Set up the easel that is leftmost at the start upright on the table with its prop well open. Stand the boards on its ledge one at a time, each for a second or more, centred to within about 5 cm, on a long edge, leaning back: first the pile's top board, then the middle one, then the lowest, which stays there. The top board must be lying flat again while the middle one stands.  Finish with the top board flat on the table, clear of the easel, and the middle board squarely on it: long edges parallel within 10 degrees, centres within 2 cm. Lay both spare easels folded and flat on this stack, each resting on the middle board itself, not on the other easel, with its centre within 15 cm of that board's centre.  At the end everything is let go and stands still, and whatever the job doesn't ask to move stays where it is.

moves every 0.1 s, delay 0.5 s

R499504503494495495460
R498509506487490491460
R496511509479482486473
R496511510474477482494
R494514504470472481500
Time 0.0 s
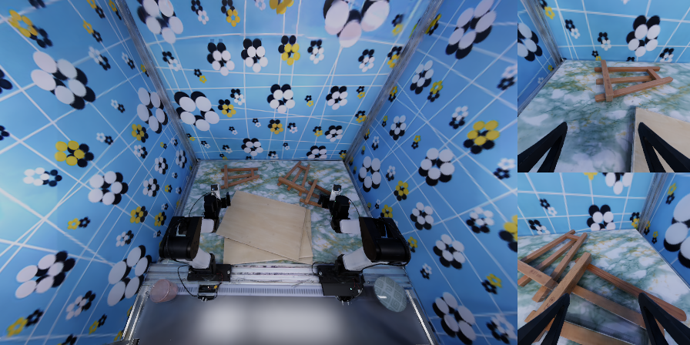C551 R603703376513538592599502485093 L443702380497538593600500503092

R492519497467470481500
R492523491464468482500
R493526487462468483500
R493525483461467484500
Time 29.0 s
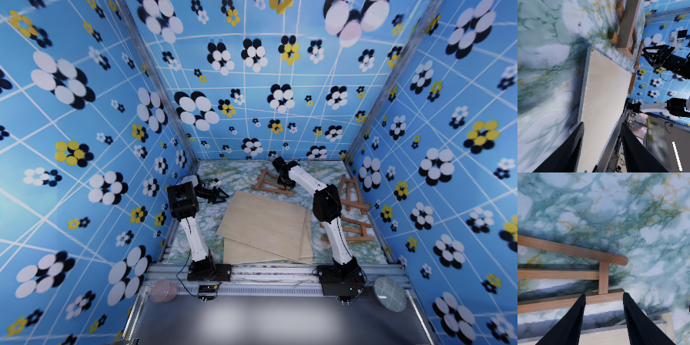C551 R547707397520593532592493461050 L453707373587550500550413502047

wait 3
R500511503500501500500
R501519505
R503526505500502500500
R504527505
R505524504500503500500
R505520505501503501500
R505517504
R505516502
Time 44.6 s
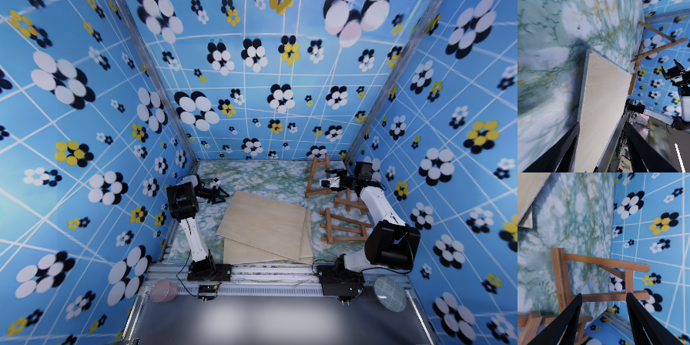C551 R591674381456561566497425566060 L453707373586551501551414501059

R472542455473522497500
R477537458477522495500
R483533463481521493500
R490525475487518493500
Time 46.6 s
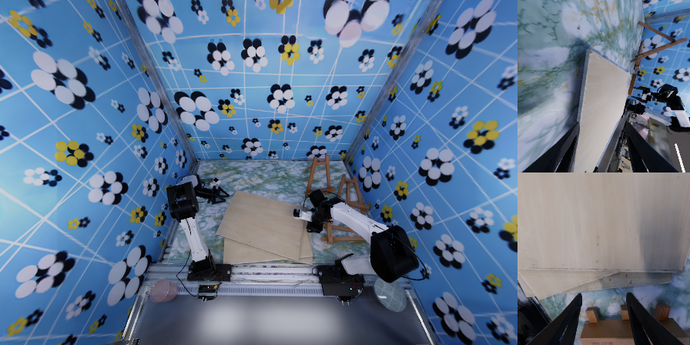C551 R567712333481598504532502595060 L453707373586551501551414501059

R499510501 L500512498
R497520503499501500500 L500524497
R497524502 L501529498
R499525499 L501529500
R500519497 L501526502
R500515497 L501526501
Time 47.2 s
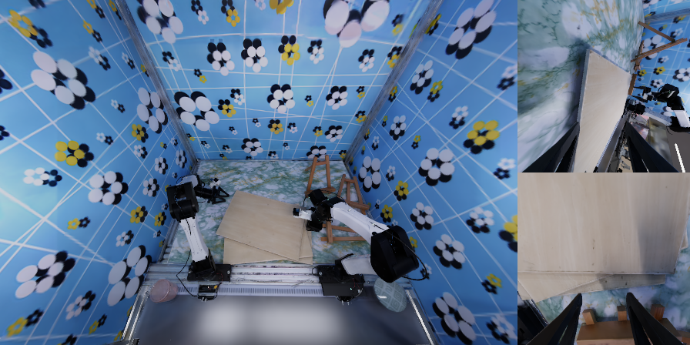C551 R567711334481598506531501595060 L453707373586551501551414501059

R499513497 L503524500
R498514496 L505523499497500499500
R495513496498501501500 L508521498496500499500
R493513497 L510521497496500499500
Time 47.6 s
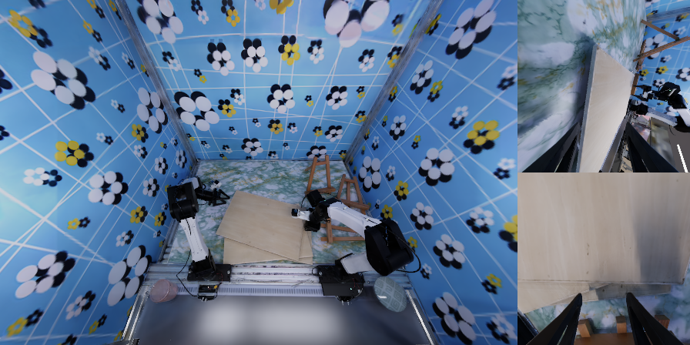C551 R566717336481598506531501595060 L454711372586551502551414500059

R492510497499501502500 L513518496496500499500
R491507497 L514514496497500499500
R490504499500501504500 L515508497497500498500
R490503500501501505500 L516502497498499498500
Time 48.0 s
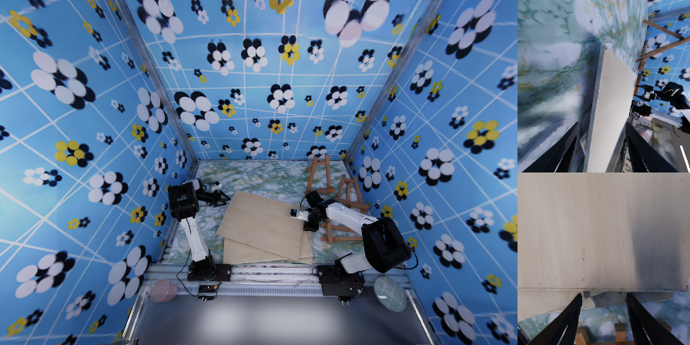C551 R565719337480598507530500595060 L454714372586551503551414499059

R488501502501501506500 L516491497500500497500
R486500504502500508500 L515483495
R487500503501500507500 L515476496505501495500
R487500502501500507500 L518471493506502492500
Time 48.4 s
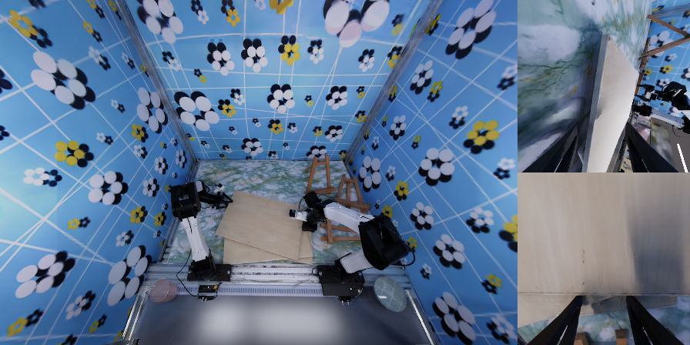C551 R563720337481598506530500595060 L457718370586551500551414500059

R487500502501500507500 L522463491507503488500
R487500502501500507500 L527455491507503485500
R487500502501500507500 L527457491504502484500
R487500502501500507500 L533451490499501481490
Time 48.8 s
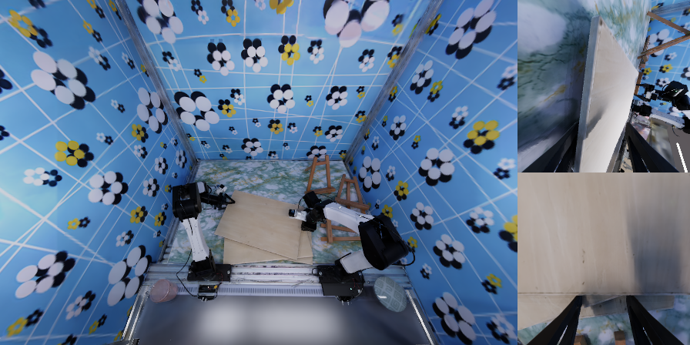C551 R562720338480598508530499595060 L461717369586551501551414499059

R487500502501500507500 L533449489496501482490
R487500502501500507500 L526460491495500485494
R488500502501500507500 L520456493496499487489
R490500501500501506500 L516452496496499488489
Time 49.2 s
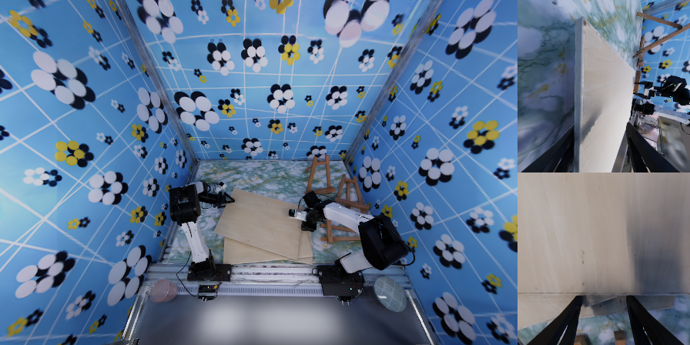C551 R563720337480598508530499595060 L462710368587550504550414489060

R490500501500500506500 L516454496495499489494
R493500500500501504500 L516456497495500490487
R497500498499501502500 L515459497496500491487
R503500494497502500500 L510474498496500494482
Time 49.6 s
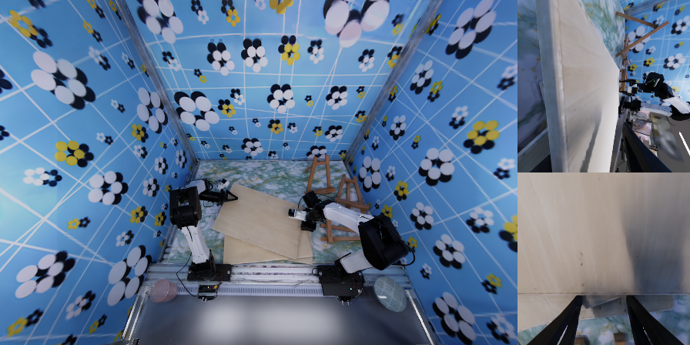C551 R562720338479597508530498595060 L468699366591541503541410487049

R509499491496502497500 L505487500497500497488
R508498491496502497500 L503493500497500498487
R508497491496502498500 L504494500497500498492
R516485489496502497500 L504494500498500498492
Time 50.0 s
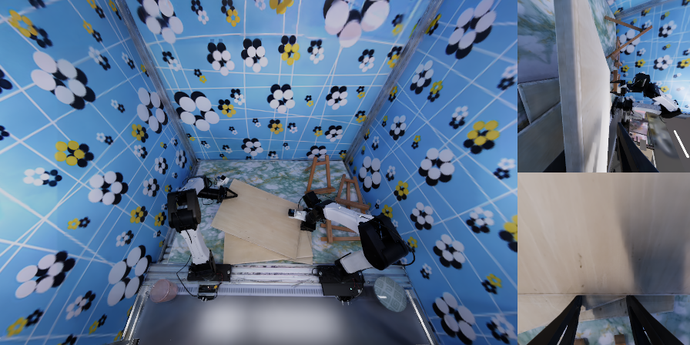C551 R561720338478597508530499595060 L470689365593536504536408487033

R523474487497502497500 L505494500498501498500
R524470488497501497500 L505495500
R528470488498501497500 L504494501499501498492
R530478484496500495500 L503495502499500498492
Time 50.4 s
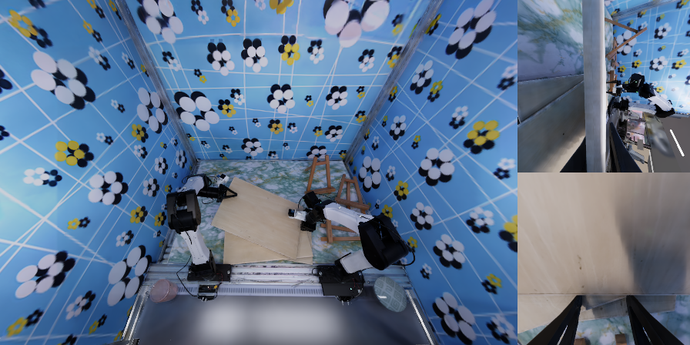C551 R562720337478597507530499595060 L471686365594535504535407488014

R531483481494500494500 L501496502499500498492
R528485482494499494500 L500498502
R524486484495499495500 L500498502
R522488485496499495500 L500500502
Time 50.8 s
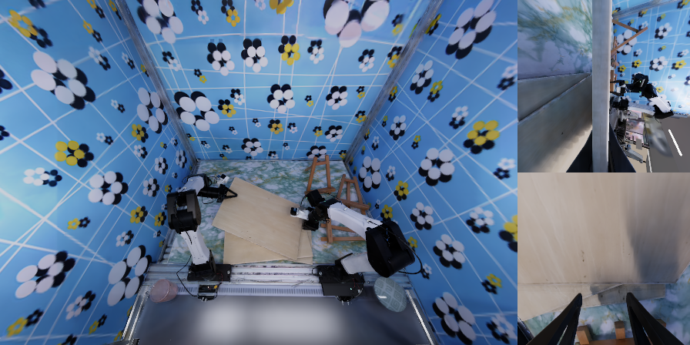C551 R563715337477597509531499595060 L471686365594535503535407489009

R520488485496499496500 L500500502
R519488486496499496500 L500501502
R519489487496499496500
R519489487496499495500
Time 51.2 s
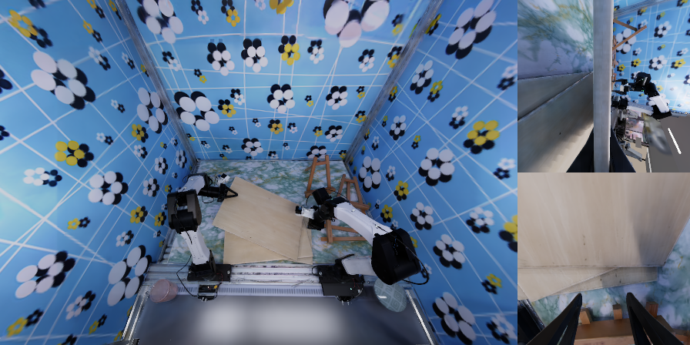C551 R569710336477597509532499595060 L472685365594534502535407489009

R517491487497500495500
R515492488497500496500
R513494488497500496500
R513496489496500496500
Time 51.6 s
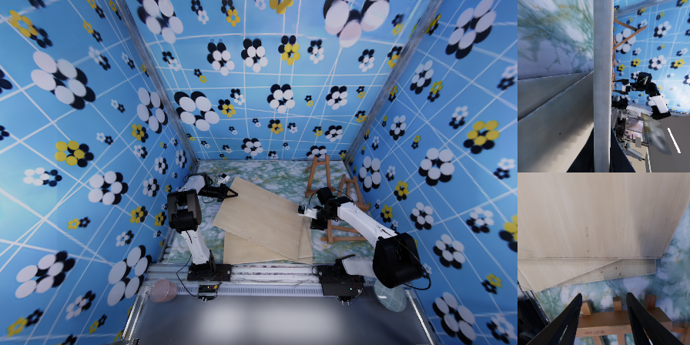C551 R571707335477597508532500595060 L472685365594534502534407489009

R512496489496500495500
R512496489496500496500
R511496490497501496500
R510498492497501496500
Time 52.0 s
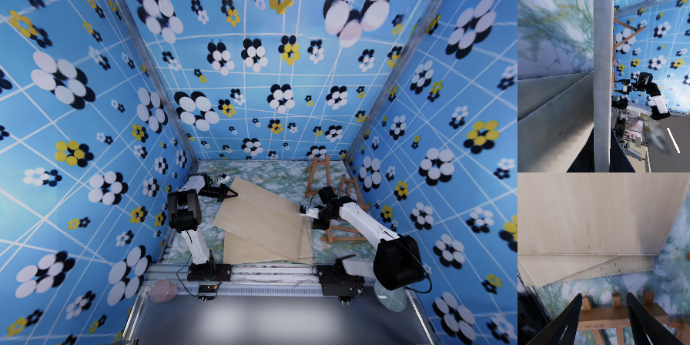C551 R573706334477597508531499595060 L472685365594534502534407489009

R507500494498500496500
R504501497498500497500
R502501499
hold
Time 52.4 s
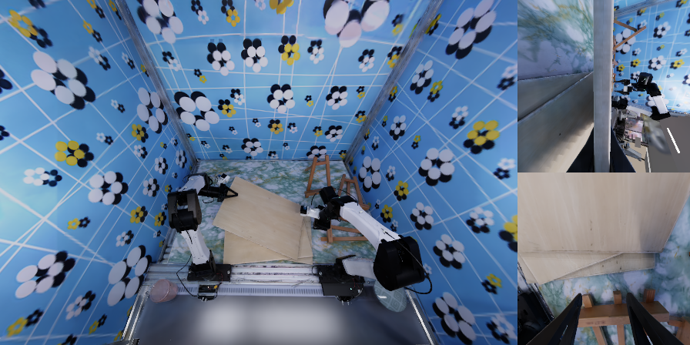C551 R574705333477597507531501595060 L472685365594534502534406489009

hold
hold
hold
hold
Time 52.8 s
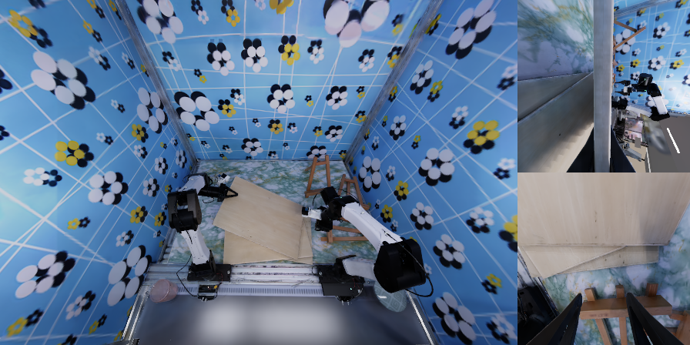C551 R576704331480598505531502595060 L472685365594534502534406489009

hold
R512496495 L502489499498499497493
R524492489 L504479500496497494493
R535487483 L514459507500498494493
R538484477 L524440514504500494493
R530487476500496501500 L537426523513502493493
R521490477499494502500 L545420526519502492493
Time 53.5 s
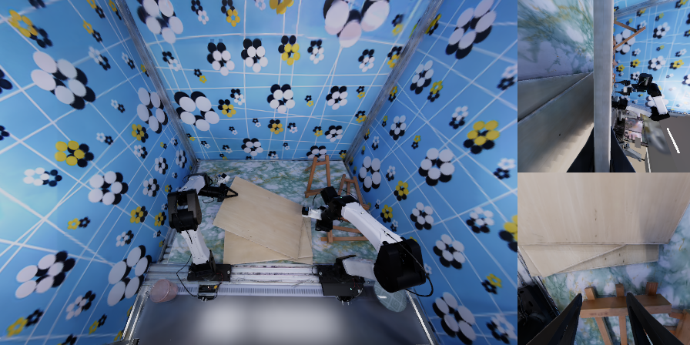C551 R576704331481598505531502595060 L472685365594534502534406489009

R508494484499493502500 L544424529522501491493
R501496489499494503500 L540427534524501491493
R496497493499496503500 L536425539528499491493
R496497496500498503500 L533421540532499491493
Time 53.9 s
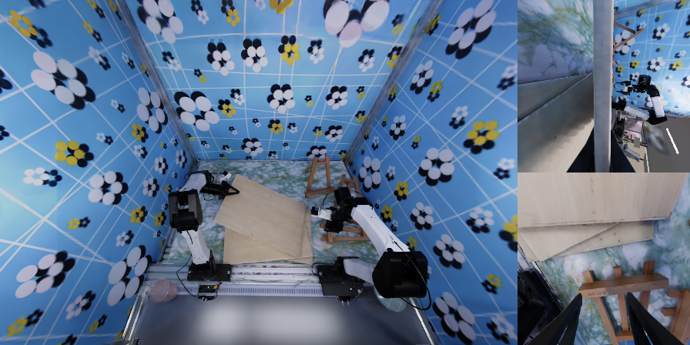C551 R588701328482598507536500593060 L476681368594534502534407488009

R496497497500499503500 L532416537535497491493
R496497497 L531408534537496491493
R496497497 L533408532539494490493
R497498498 L533408532541492490493
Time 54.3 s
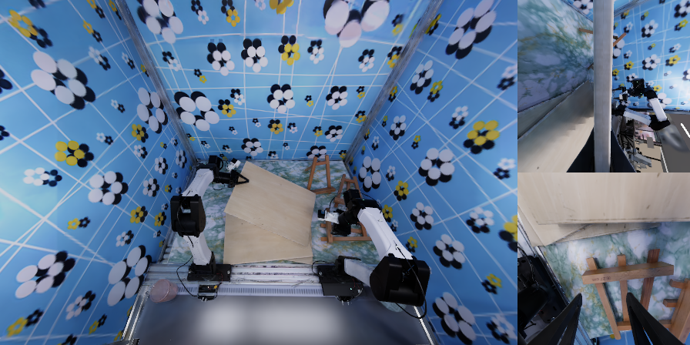C551 R592699324483598505533501595060 L489666376594532505532410472009

R498499499 L535414533542489489493
L537418534543486487493
L539429535543484484493
L541438537542481482493
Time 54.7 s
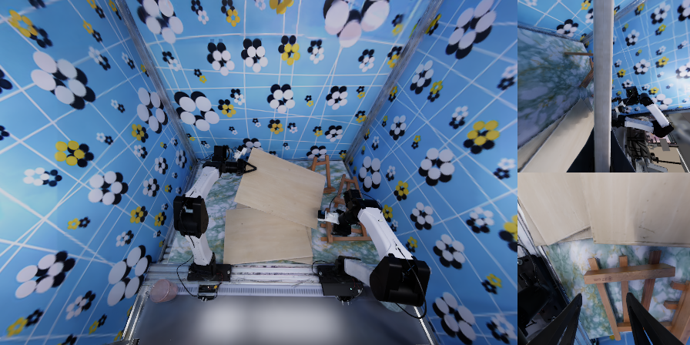C551 R592699324481598504531502595060 L500653386597524510526414456009

L542445534542479478493
L541447529542477475493
L540454520542475471493
L539458513541474468493
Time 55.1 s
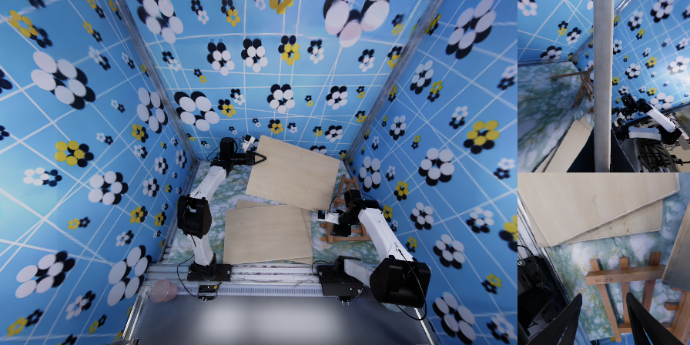C551 R591699323480598505531502595060 L513640390598513514519424437009

L531461506539473467493
L523459501537473465493
L507449500535473466493
L493436501533473467493
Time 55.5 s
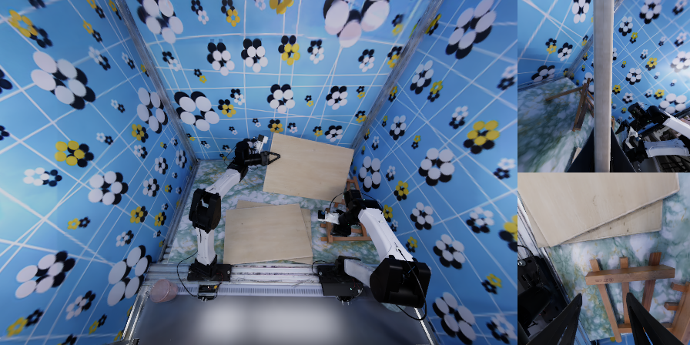C551 R591699323480598505531502595060 L531644395598502518515435425009

L480421504531475469493
L473414507529477471493
L470412509528478473493
L470414509527479474493
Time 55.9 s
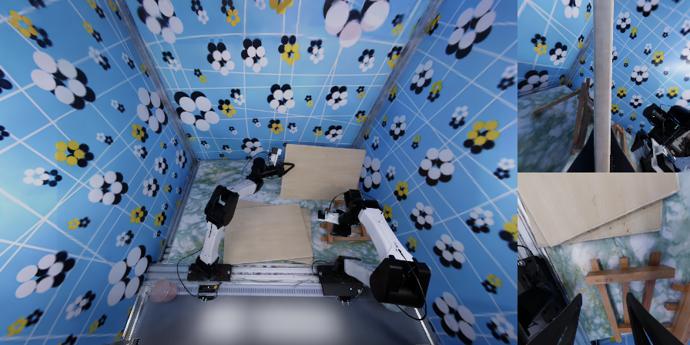C551 R591699323480598505531502595060 L550659392597491522513442419009

L471417508525480475493
L471419508524481475493
L472421508523481476493
L473425506522482477493
